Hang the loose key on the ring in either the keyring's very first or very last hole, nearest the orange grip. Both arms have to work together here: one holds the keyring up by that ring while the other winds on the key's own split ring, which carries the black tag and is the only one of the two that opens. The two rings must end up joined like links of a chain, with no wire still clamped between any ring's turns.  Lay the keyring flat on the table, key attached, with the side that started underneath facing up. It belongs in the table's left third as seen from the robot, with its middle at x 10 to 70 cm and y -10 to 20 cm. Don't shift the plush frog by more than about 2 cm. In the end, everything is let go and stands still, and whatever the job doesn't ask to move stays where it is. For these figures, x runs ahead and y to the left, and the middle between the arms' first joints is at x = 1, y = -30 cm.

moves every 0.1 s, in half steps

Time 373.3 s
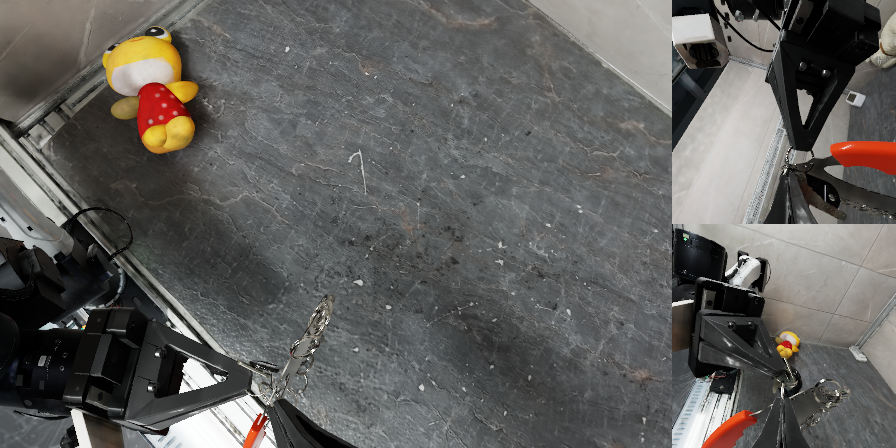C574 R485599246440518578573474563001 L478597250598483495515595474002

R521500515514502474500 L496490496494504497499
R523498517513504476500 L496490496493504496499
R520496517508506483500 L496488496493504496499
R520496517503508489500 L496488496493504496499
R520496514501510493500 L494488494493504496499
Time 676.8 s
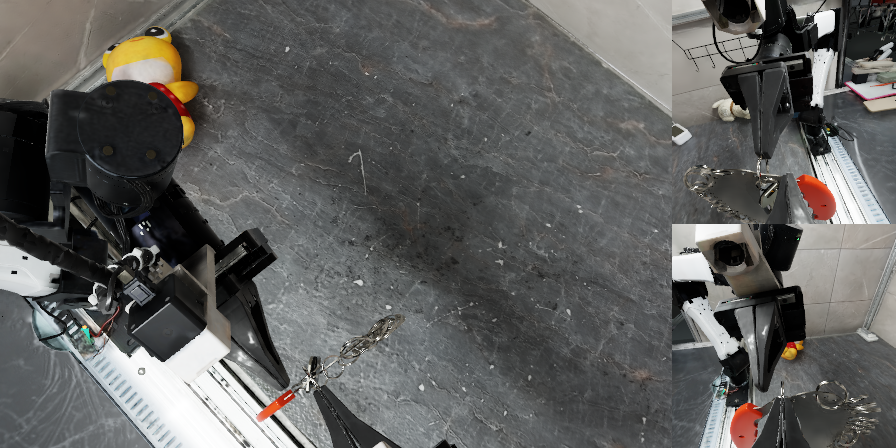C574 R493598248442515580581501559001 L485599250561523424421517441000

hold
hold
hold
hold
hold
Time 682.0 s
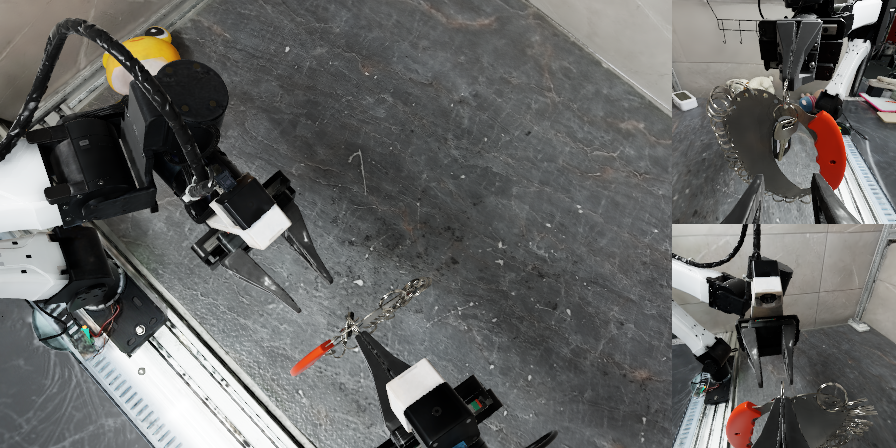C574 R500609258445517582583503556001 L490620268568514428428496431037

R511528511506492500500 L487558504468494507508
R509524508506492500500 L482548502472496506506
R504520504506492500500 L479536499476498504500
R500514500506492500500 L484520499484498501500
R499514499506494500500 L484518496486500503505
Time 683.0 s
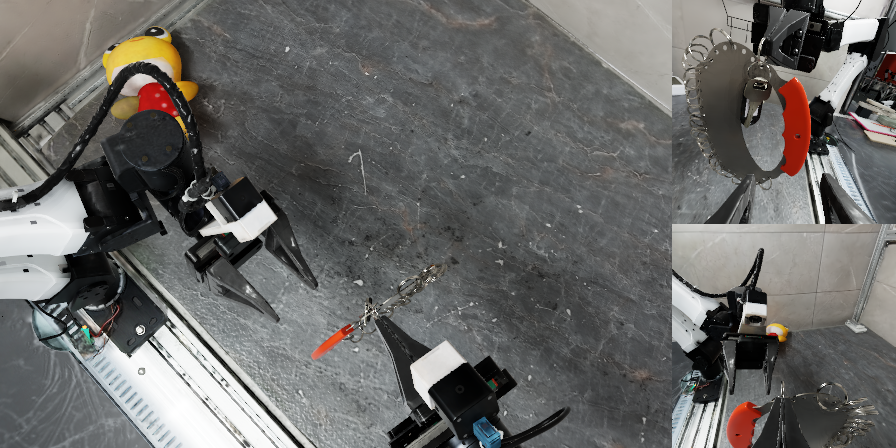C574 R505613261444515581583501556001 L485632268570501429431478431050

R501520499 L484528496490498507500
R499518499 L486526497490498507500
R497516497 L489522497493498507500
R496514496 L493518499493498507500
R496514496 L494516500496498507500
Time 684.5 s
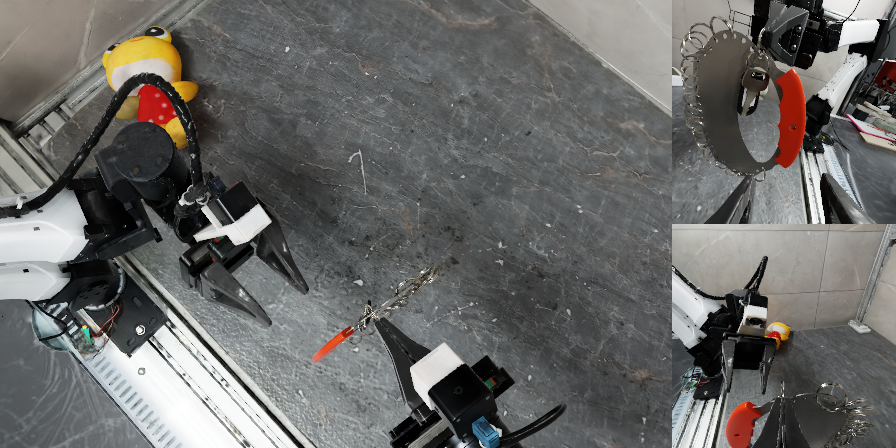C574 R505615261442514580581501558001 L483636268571501429432473432050

hold
hold
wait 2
R500502500499494501500 L507500490501502499500
R501500501499490501500 L513500482503504497500
R500500500499486501500 L515498476503504497500
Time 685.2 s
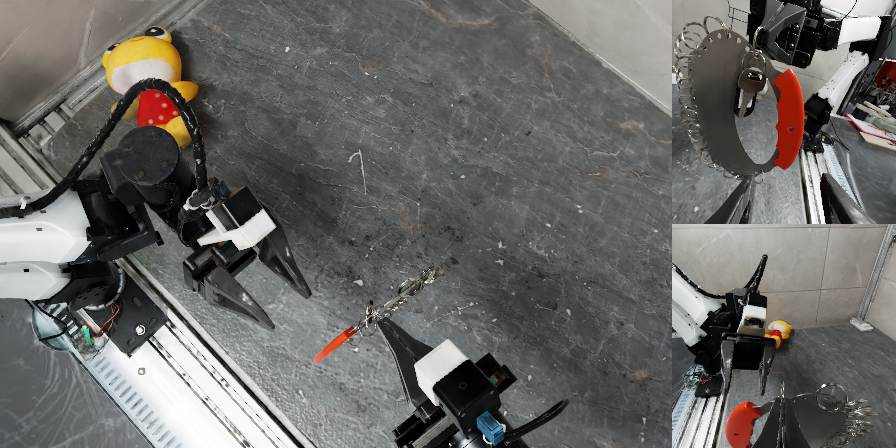C574 R505617261441515579580503560001 L483637266570501429432472432050

R497494500501486499500 L517494480504502496500
R494484497504486499500 L517488486506502491500
R493480499506486500500 L517486489506500491500
R493476499506486500500 L518484490506500491500
R494474500506486500500 L518478487506502489500
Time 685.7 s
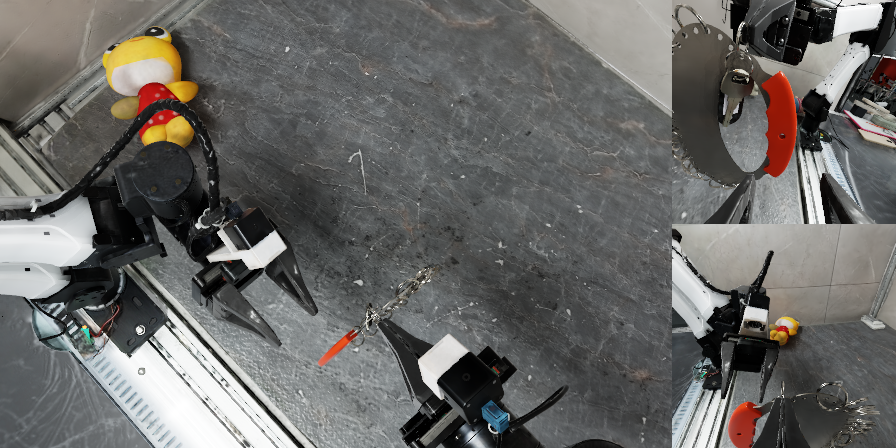C574 R506619261436516575577504564001 L485639263569503428431471433050

R494472500506488500500 L517478491506502489500
R494472500506492500500 L514476497506500489500
R494476500504494499500 L511474500506500489500
R497478500504496499500 L510472501504500487500
R497478500 L508474500504500490500
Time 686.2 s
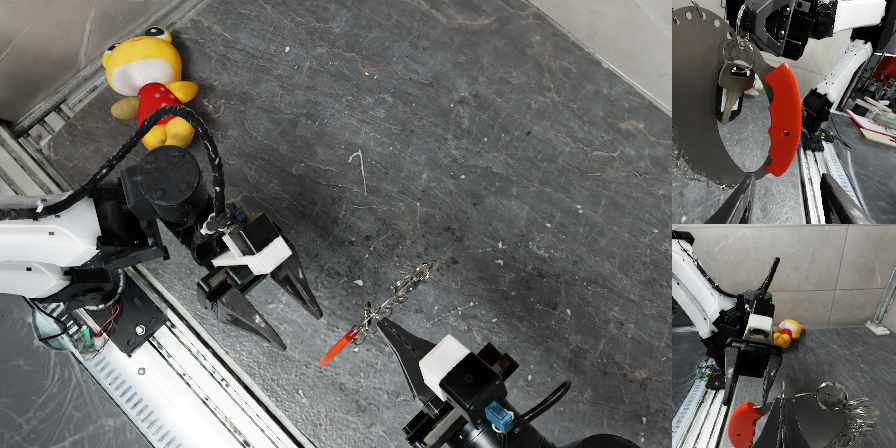C574 R505617261433515573574502567001 L486639262569503428431473433050

R497484500 L507474499504502490500
R499494499 L506478500503502491500
L503486500503500494500
R500504500 L499494499
hold
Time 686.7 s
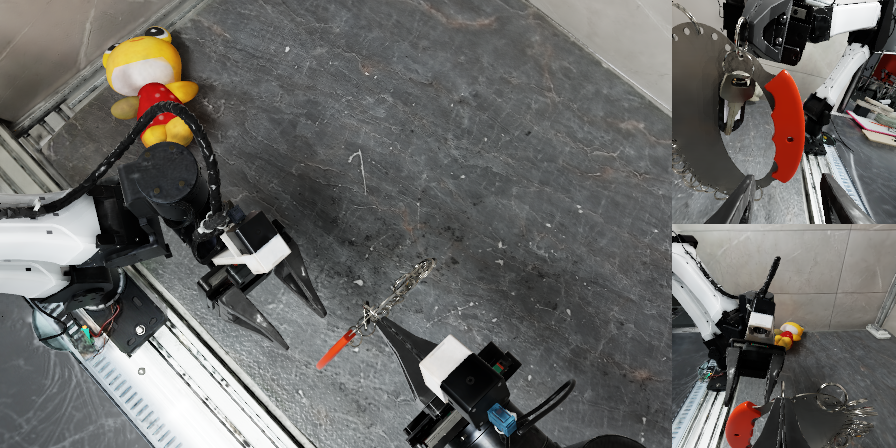C574 R505615261433514572573501568001 L487636262569502428430477433050

hold
hold
hold
hold
hold
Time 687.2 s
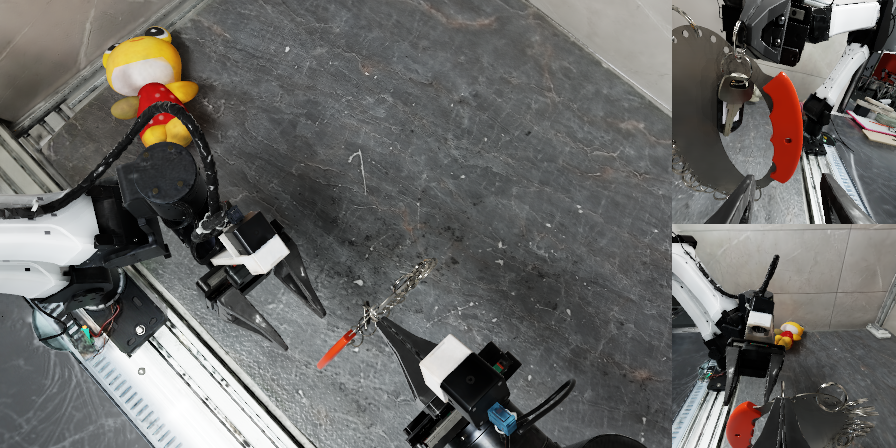C574 R505615261433515572573502568001 L487636262569502428430477433050

hold
hold
hold
L510500490499504499500
L518500482
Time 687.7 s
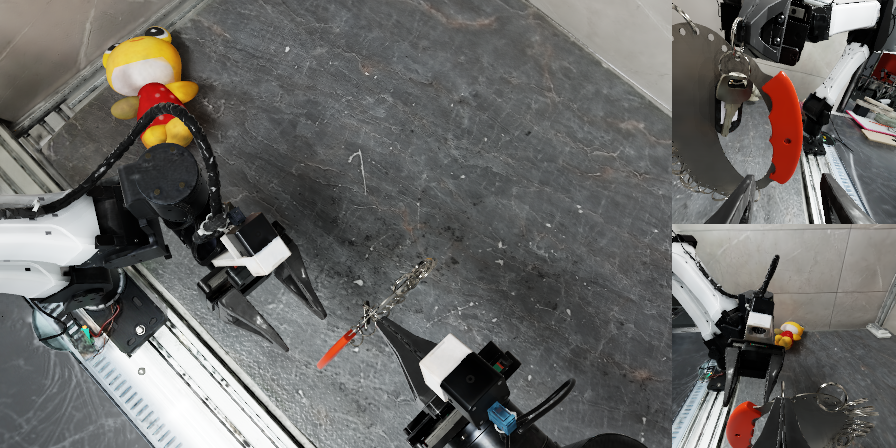C574 R505616261433515572573502568001 L487636261568502427429476434050

L524498479499506499500
L518494487
L517490491500500494494
L514494491499498496494
L514498491
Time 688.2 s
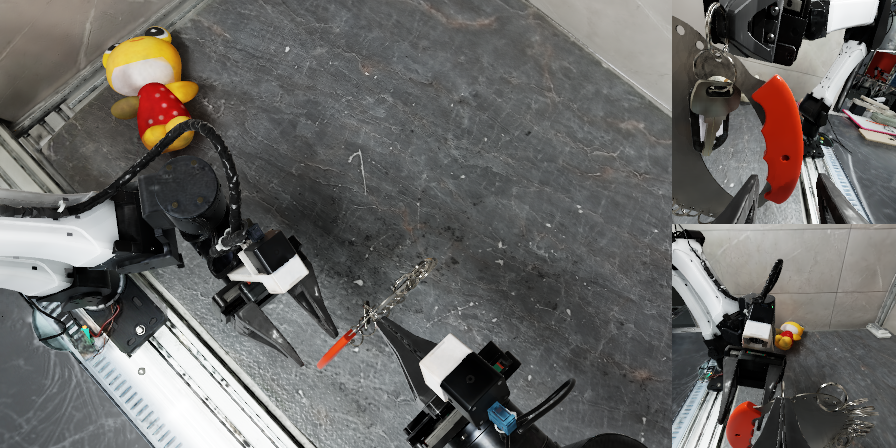C574 R505616261433515572573502568001 L490636257566502425427477436044

L514498491
L516496493
L514494491
L511496497
L507496501
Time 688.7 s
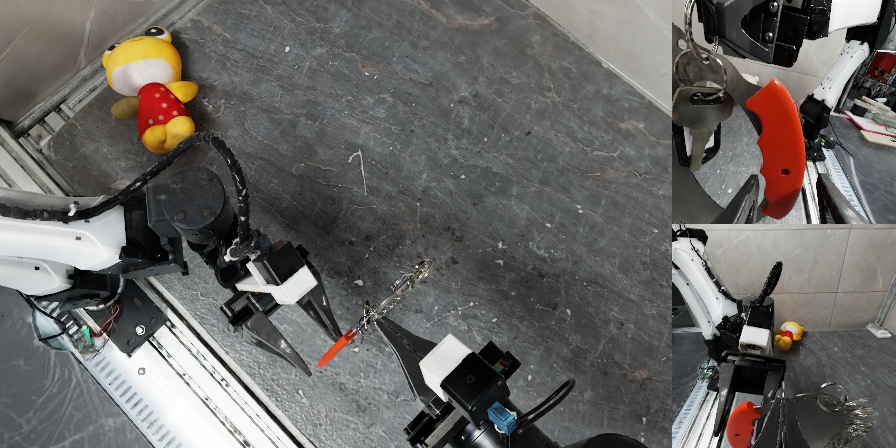C574 R505616261433515572573502568001 L492636255566502425427477435044

L506498503
L504496501
L504498501
L501498501
hold
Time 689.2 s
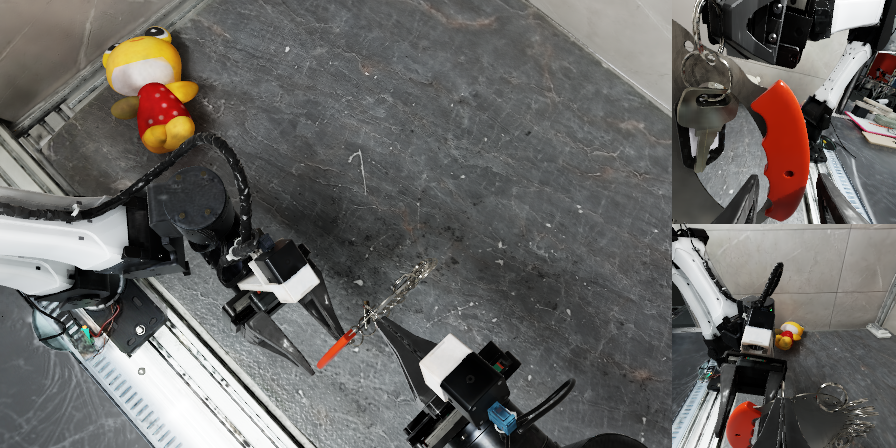C574 R505616261433515572573502568001 L493636255567501425428477435044

hold
hold
hold
hold
hold
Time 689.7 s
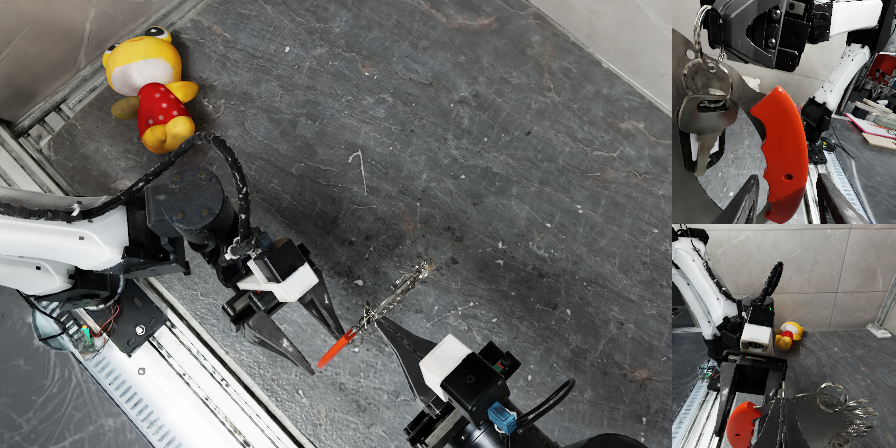C574 R505616261433515572573502568001 L493635255567501425427477435044

L500504500500500500460
L500504500500500500460
L499502499500500500473
L497502500501500501472
L497502500501500501472
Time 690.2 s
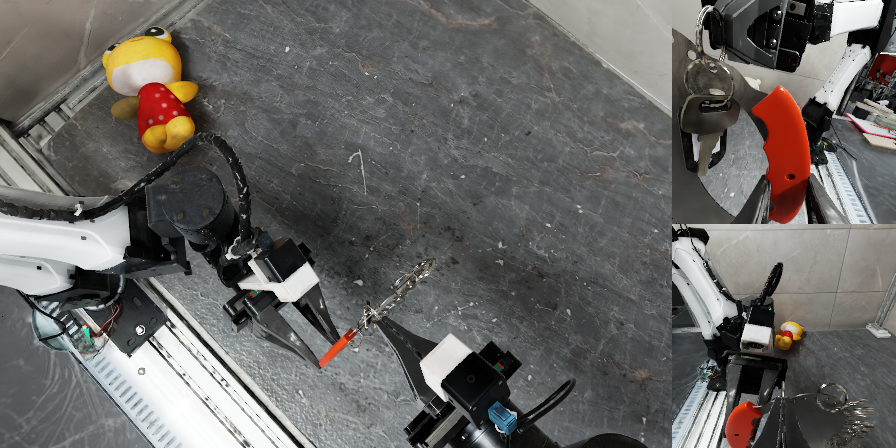C574 R505616261433515572573502568001 L493635255567500426428478435028

hold
hold
hold
hold
hold
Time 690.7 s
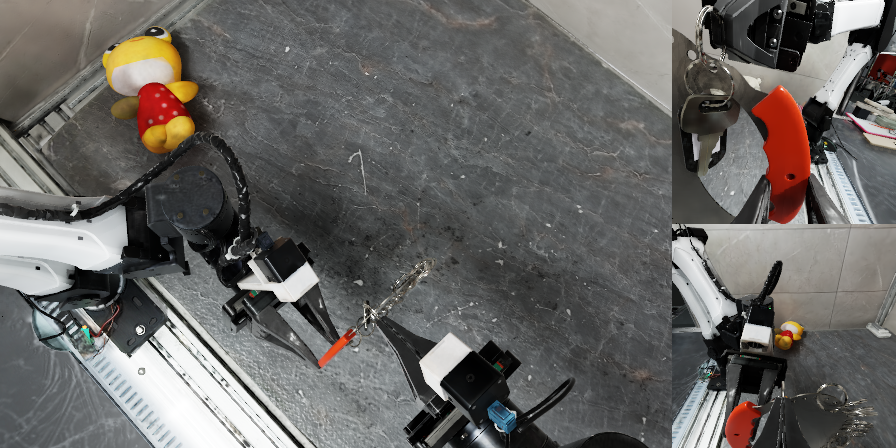C574 R505616261433515572573502568001 L493636255567501426428477434028

hold
hold
hold
R500498500500500500520
R500498500500500500520
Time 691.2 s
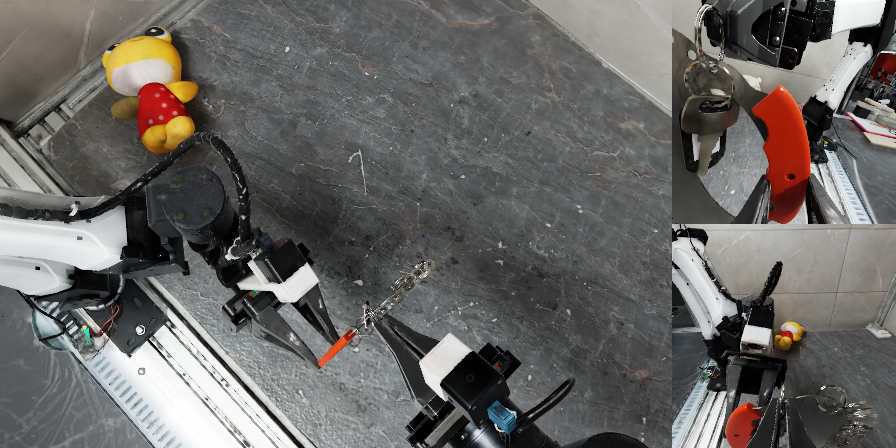C574 R505615262433514572573501568013 L493636255567502426428477434028

R500500500500500500514
R500510497 L500494500
R499514496493500501500 L500492500
R499514496493500501500 L500492500
R500514497493500501500 L500492500
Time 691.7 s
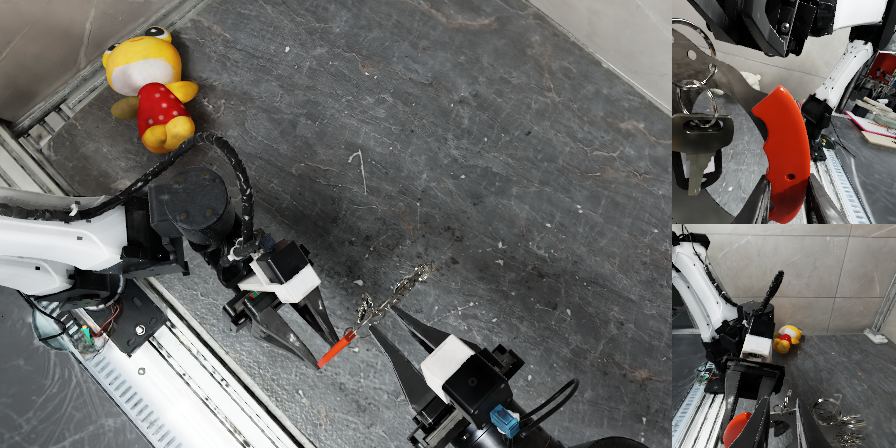C574 R505614262433513573573499568020 L493637255567503426428476435028

R500514497493500501500 L500492500
R508512486 L500496500
R515508479 L500498500
R518504473
R507504476
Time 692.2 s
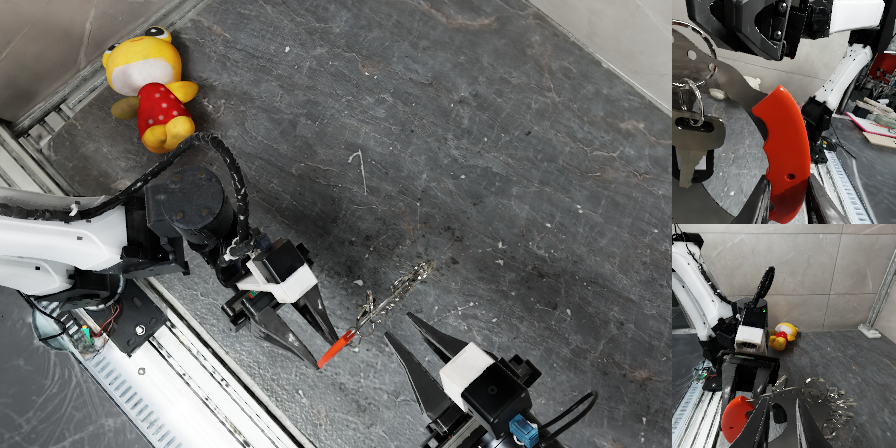C574 R508613260435514575575500566020 L493635255567501426428478435028

R503508477499492501506
R501510479497492503506
R506510477497494503500
R503510475497494503500
R503512475496492501500
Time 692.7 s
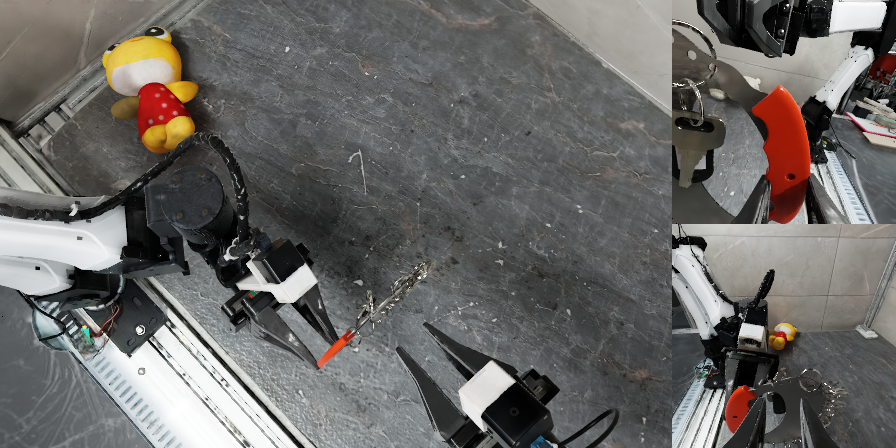C574 R511612258435513575576500566025 L493635255567501426428478435028

R500512477496492501500
R497514483496492501500
R493510487497492503500
R491510489497494503500
R493510490497494503500
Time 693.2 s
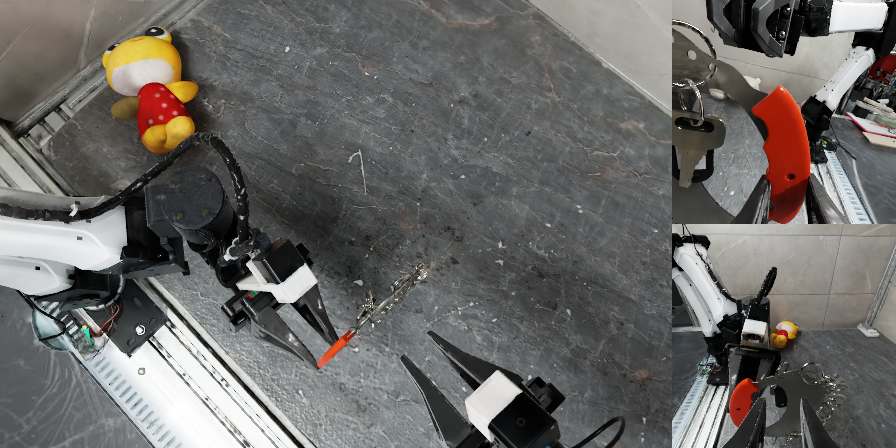C574 R512613256434514574575500566025 L493636255567501426428478435028

R494510492497494503500
R493510493497494503500
R494510494496496501500
R496508496
R497506497
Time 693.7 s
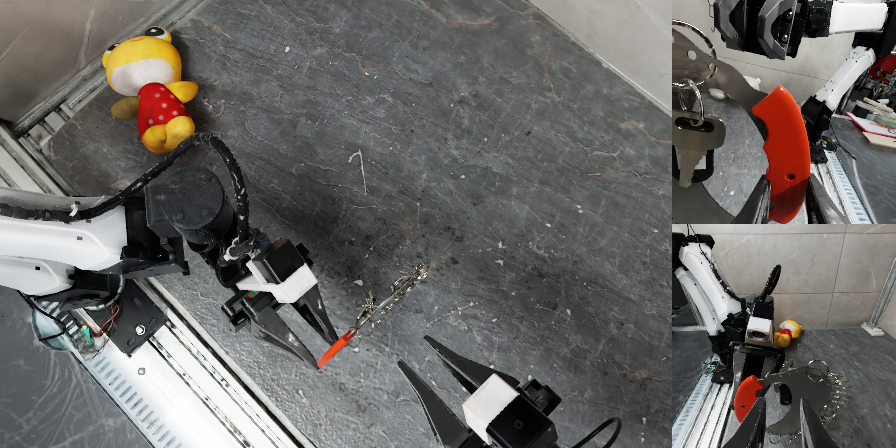C574 R511614255433514573574501568025 L493636255567501426428478435028

hold
hold
hold
R501502501497504500500 L504500518492490511490
R501502504494510500500 L506496534483482523490
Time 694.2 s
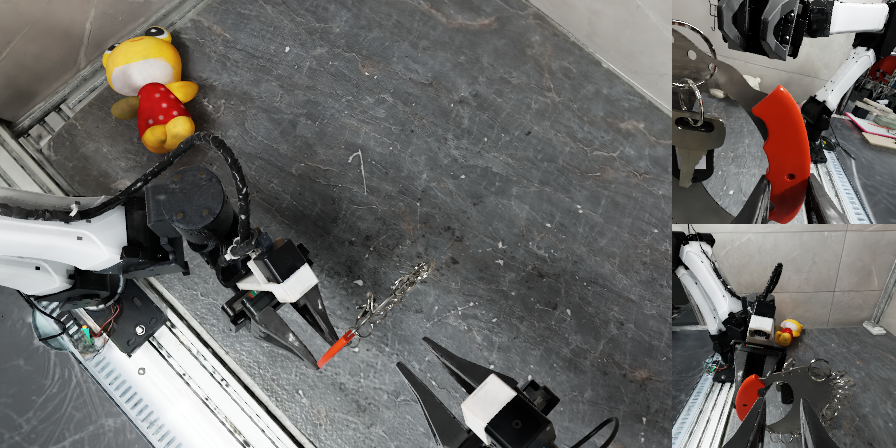C574 R511614255433515572573502568025 L493636255567501426428477435028

R504504504492516500500 L506494548476472530490
R506504506490520499500 L506490557473468533490
R507506507487522501500 L503494557469466534490
R509510508484522501500 L503502557466466537490
R511510508484524501500 L500504557466464537490
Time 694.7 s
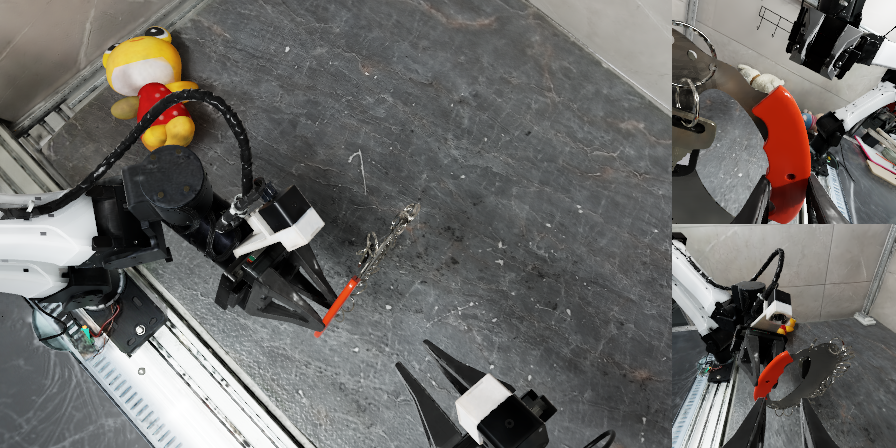C574 R511615255438518577578504562025 L493634265579504439446456428028

R513510507484524501500 L497506557465464536490
R514504506487524501500 L495506557463462534490
R514502506489524500500 L493510558463462534490
R514502506489524500500 L495514559463462534490
R516500504490524499500 L496514561466462534490
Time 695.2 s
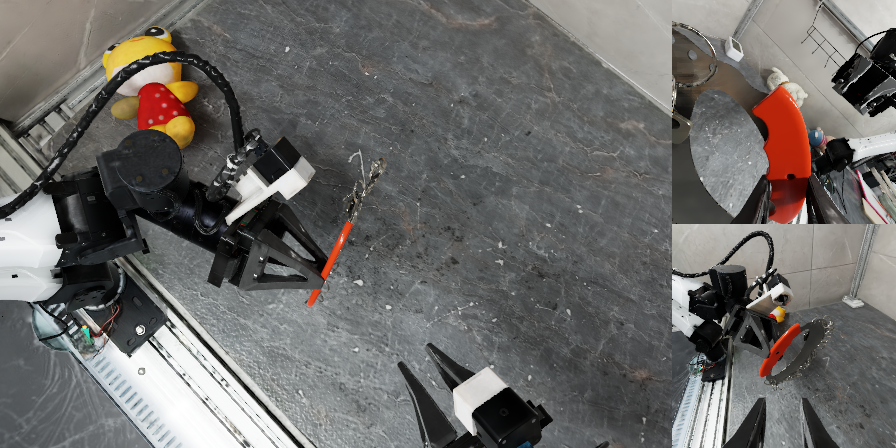C574 R512617254447525581584509553025 L492635275589509456473433431028

R517498503490526499500 L500514562468460533490
R518496501490526499500 L503508562470460533490
R518494501491526497500 L506498568476458530490
R520494500493526499500 L506490571480458528490
R520490500494526497500 L506490571485458530490
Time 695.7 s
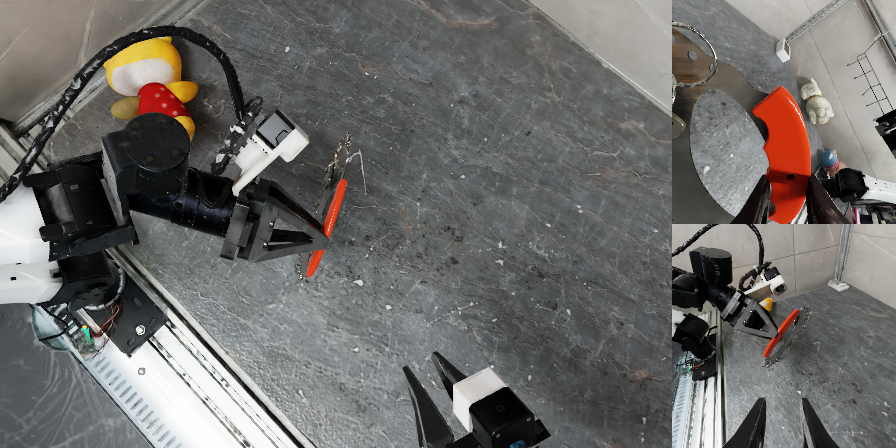C574 R513620253457533584590511542025 L491641286594525476507419442028

R521488498494526497500 L503496571486458531490
R521488498494526497500 L502502569490460535490
R523486497494526497500 L498510571492460540490
R523482497497526497500 L493512569496462541490
R524478496499526496500 L488510567497462542490
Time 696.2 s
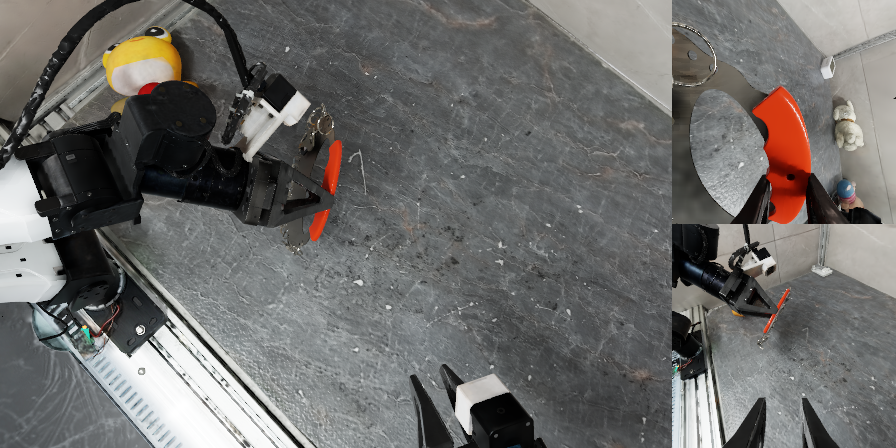C574 R516623250468540586595512529025 L491645299587549496542422454028

R525476494499526496500 L481512565499464544490
R525476494499526496500 L475512562500466545490
R527476493500526494500 L468514561502468547490
R527476493501526496500 L464516557502470549490
R528474491501526496500 L461518554500472551490
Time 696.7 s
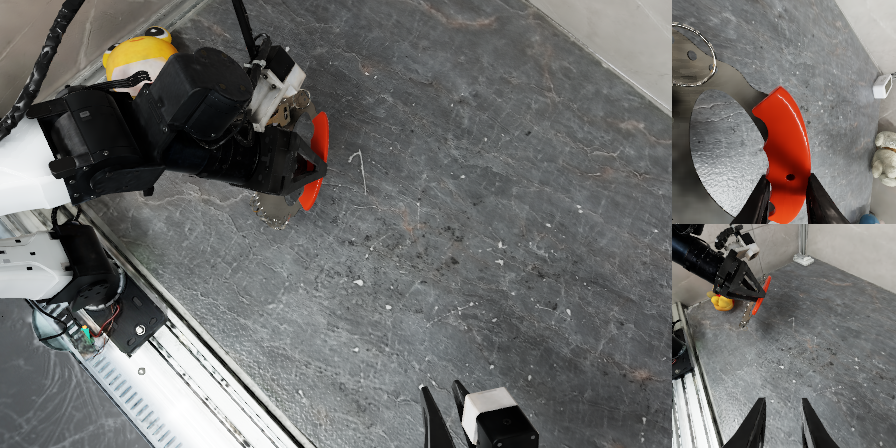C574 R518624247478545586598511519025 L488648308571570509567436463028

R528474491501526496500 L458522551502476552490
R528474489501526496500 L458526548500480554490
R528472489503528494500 L456530544497484557490
R530472487503528494500 L461536540495490557490
R531470486504528493500 L465540536490494558490
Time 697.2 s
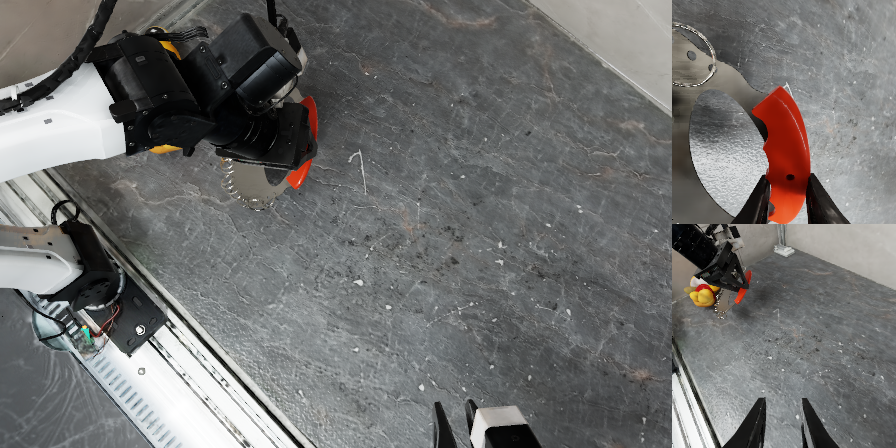C574 R521626244490550586599508507025 L485654317545589513588460473028

R534470486504528493500 L463548531488498558490
R532470484504528493500 L463550528485502558490
R534470483504528493505 L459560524483504557490
R534468483504526493505 L458562520482504555490
R530468490506522494500 L459546510486504543490
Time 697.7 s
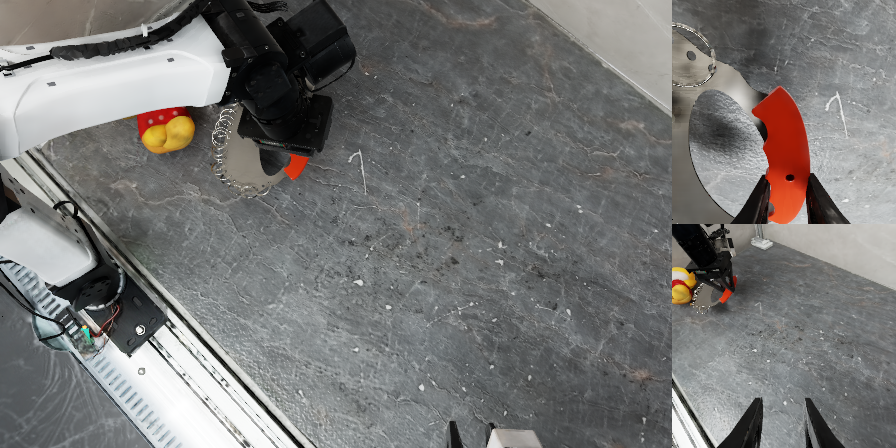C574 R525627239502553585600504496030 L483667324516599504596486475028

R525466494507520496500 L463538503492502531490
R520466497508516497500 L466528497496502521490
R518468498508514497500 L470530496496500518490
R516464499510514499500 L470536496496500518490
R514462500511512497500 L467536493496500518490
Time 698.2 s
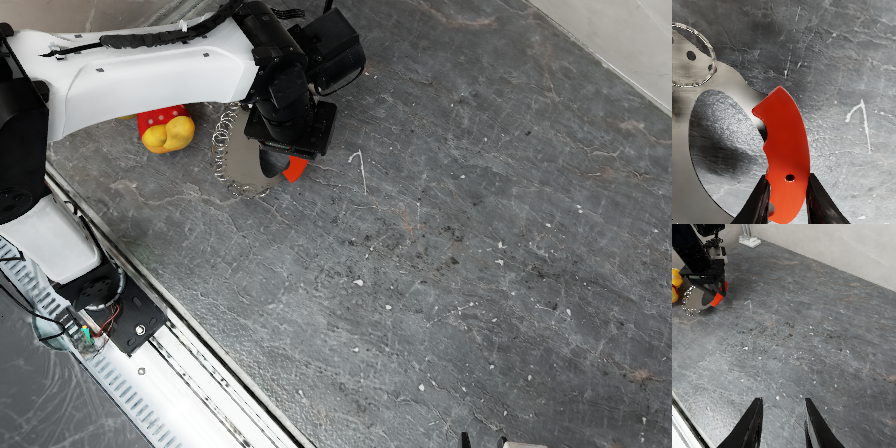C574 R527626236508554584599501490030 L483675325507600500596493474028

R513462501511512497500 L467532493496500516490
R513462504513510499500 L469526495496500516490
R513462504513510499500 L469524495496498516490
R513462504513510499500 L469526495496498516490
R513464504511510500500 L466526492494498517490
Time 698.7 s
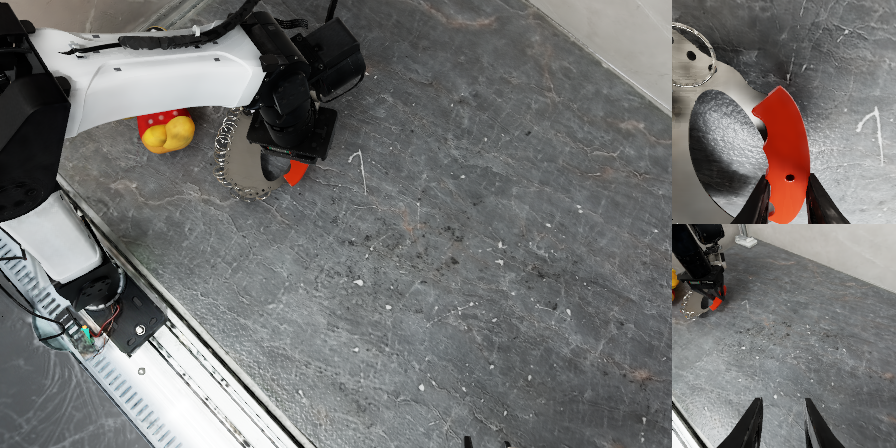C574 R528626236510554584599501488030 L483678326507600500596493474028

R511464506511510500500 L466520492494498517490
R510464507511510500500 L466514492496498516490
R510462507513508499500 L466510492496498516490
R510462507513508499500 L466508492496498516490
R507468507510506499500 L466506492496498516490
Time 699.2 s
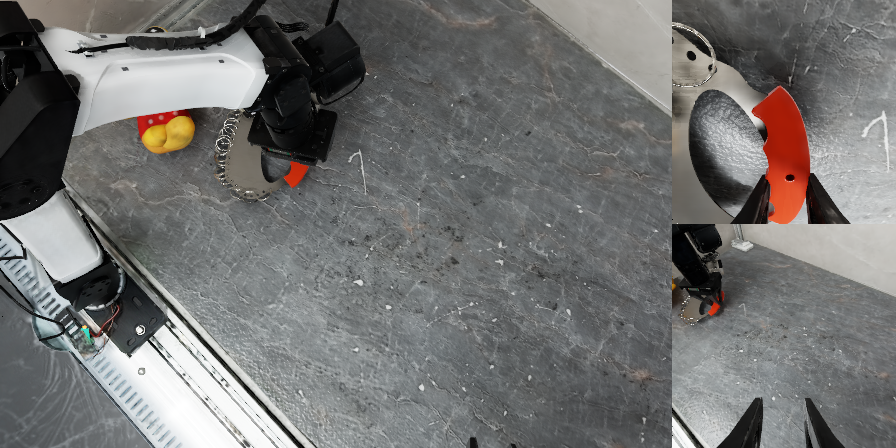C574 R529624236512552584599500485030 L483680326507600500596494474028

R506476506508504500500 L466506492496498516490
R503486506506502500500 L467506490496500516490
R501492507 L472506489496500513490
R500494506 L480504489496500510490
R501496504 L487502493497500506490
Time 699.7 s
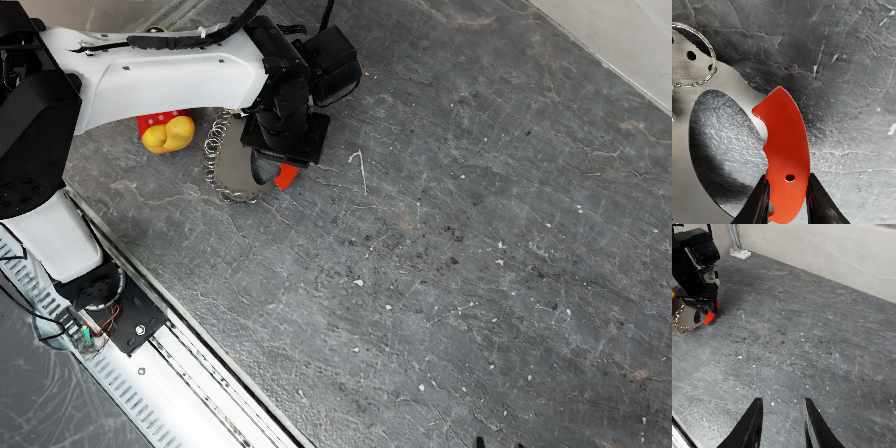C574 R529622236514550585599501484030 L479681325501600499597499474028

L494500497
hold
hold
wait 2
L508504500
L514510500
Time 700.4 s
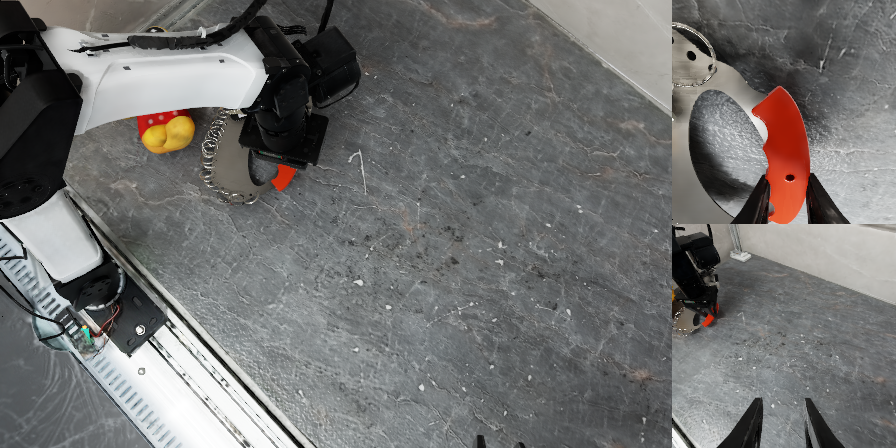C574 R529622236514549586599501483030 L478681324499600498597500474028

L514510500
L518510501
L523508503
L523508503504500496490
L523508503504500496490
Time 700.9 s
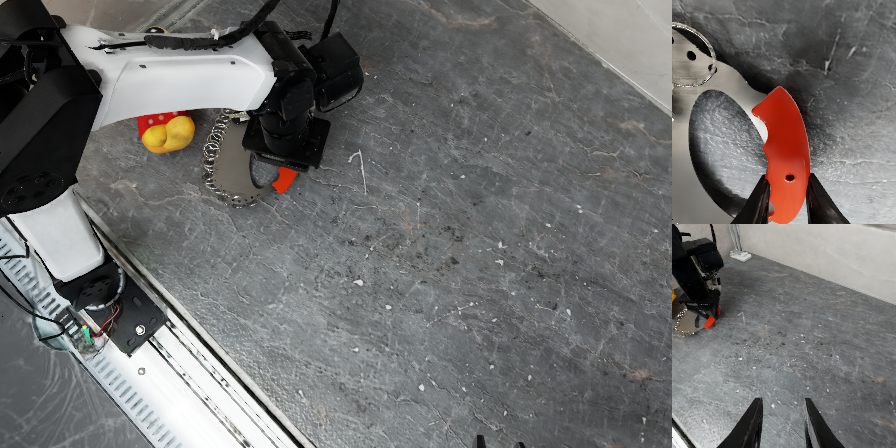C574 R529622236514549586599501484030 L478684324498600497597502474028

L520508503504498496490
L517506503503498494490
L516506501503498494490
L514506500
L511504500
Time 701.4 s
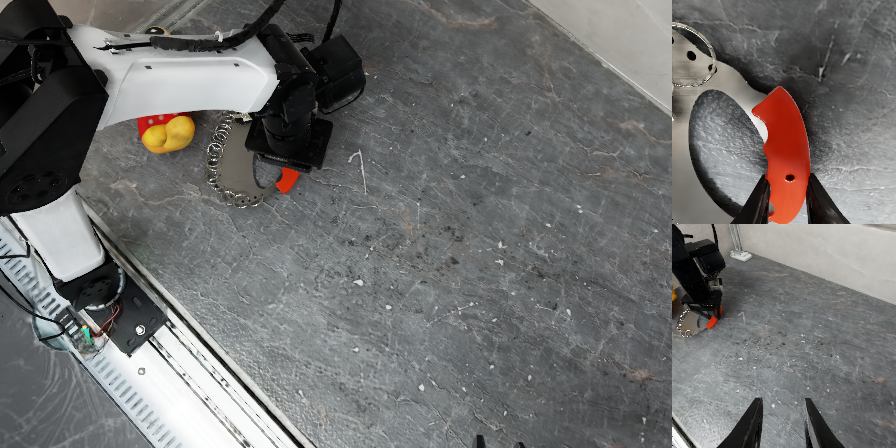C574 R529622236514549586599501484030 L479685325498600498597501474028

L511504500
L511504500
L511504500
L510502499
L508502497
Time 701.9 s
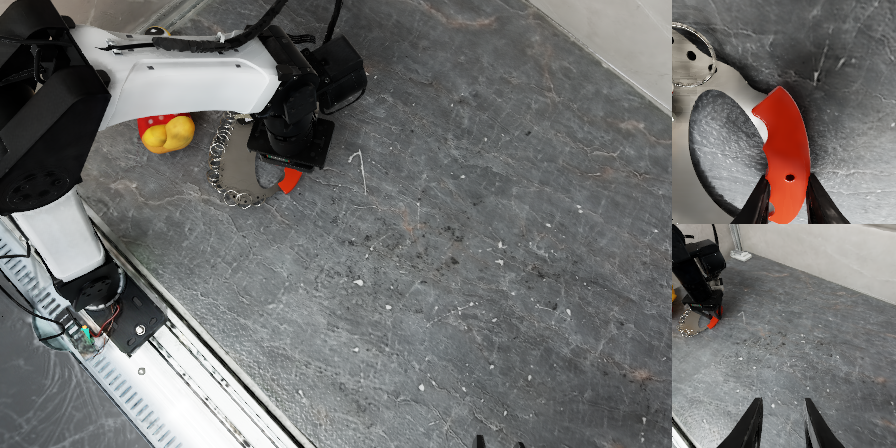C574 R529622236514549586599501484030 L480685325499600499597500475028

L506500497
hold
hold
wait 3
L500500500500500500516
L500500500500500500516
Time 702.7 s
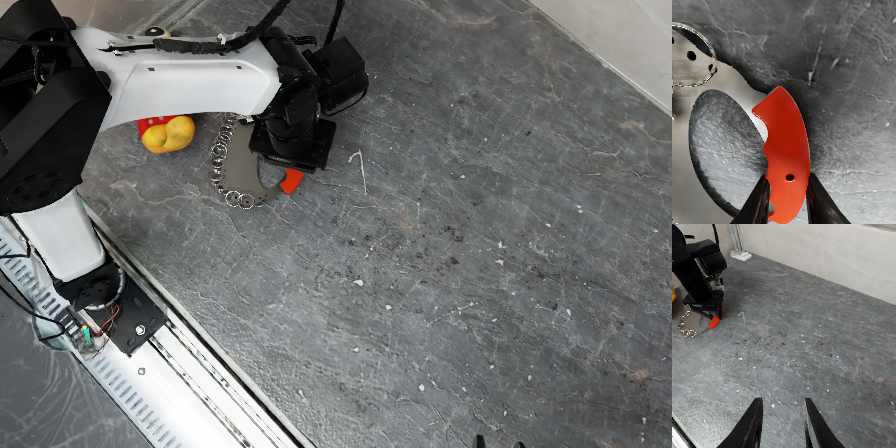C574 R529622236514549586599501484030 L481685325500600499597500475036

L500500500500500500515
hold
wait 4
L499470499
L499440499
L500410500
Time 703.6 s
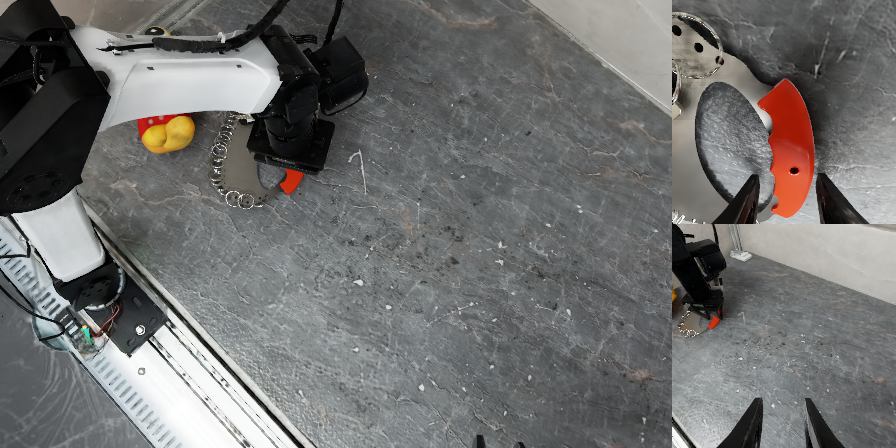C574 R529622236514549586599501484030 L480683324498600498597501475043

L507386504
L504376501501500496505
L496380496501500499505
L490384493
L486386492
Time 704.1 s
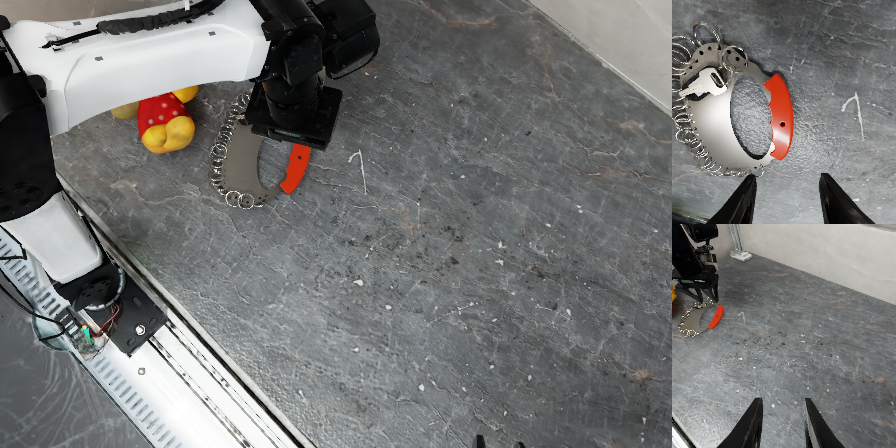C574 R529622236514549586599501484030 L483664326500600499597500475048

L486412492
L484442490
L484466490
L491474494
L496474499
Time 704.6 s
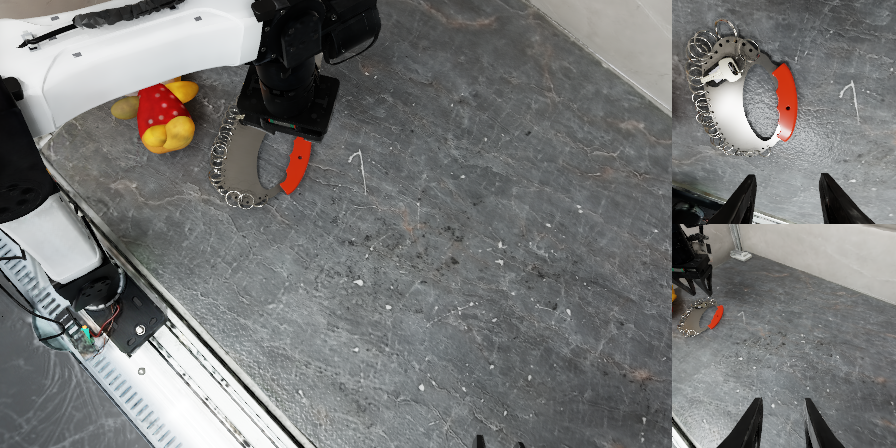C574 R529622236514549586599501484030 L481659325497600497597502475048

L499474499
L501474501
L503478503
L501488501
hold
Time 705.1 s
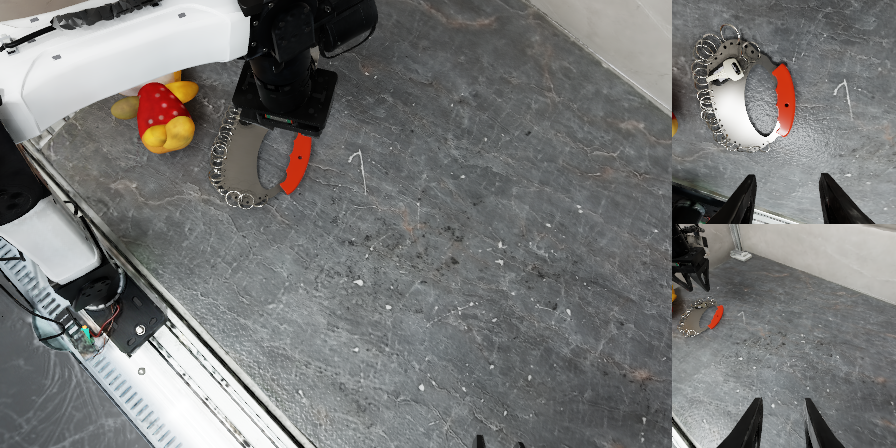C574 R529622236514549586599501484030 L481655325500600499597500475048

hold
hold
hold
hold
hold
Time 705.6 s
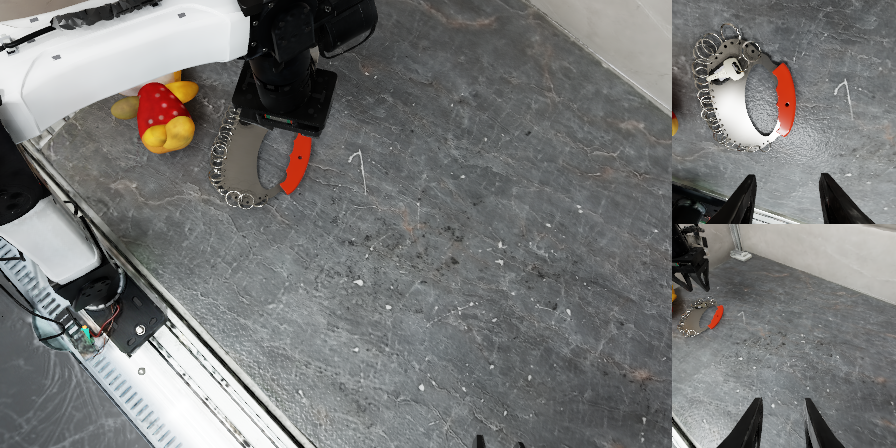C574 R529622236514549586599501484030 L481655325500600499597500475048

hold
hold
hold
hold
hold
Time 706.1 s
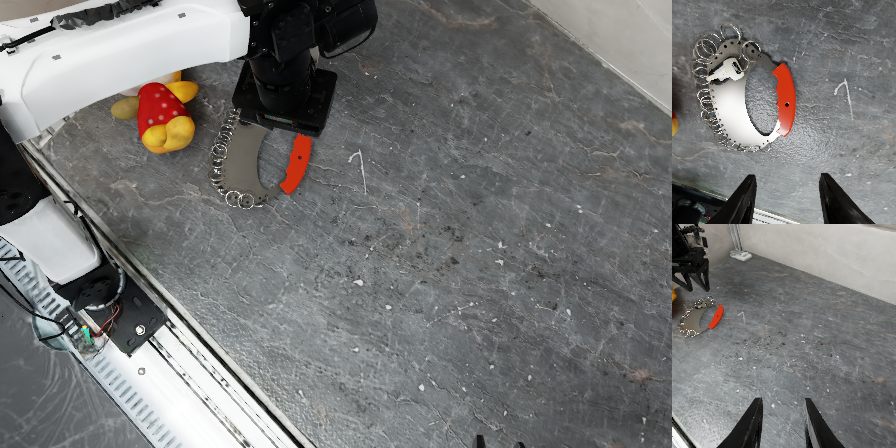C574 R529622236514549586599501484030 L481655325500600499597500475048

hold
hold
hold
hold
hold
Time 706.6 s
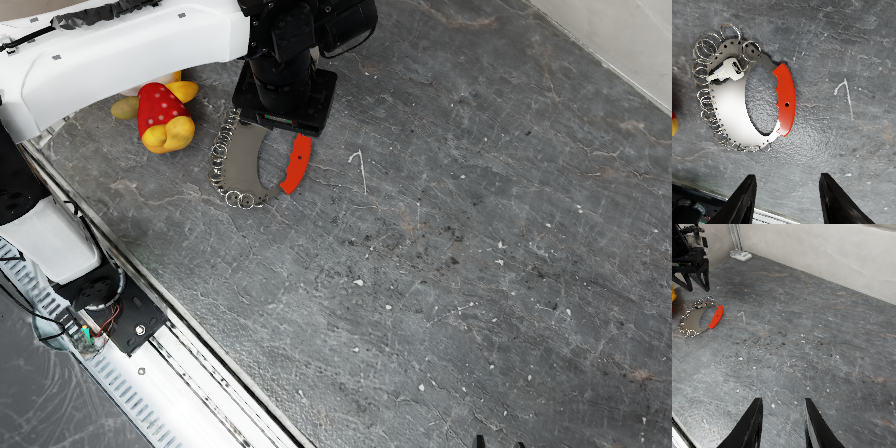C574 R529622236514549586599501484030 L481655325500600499597500475048

done
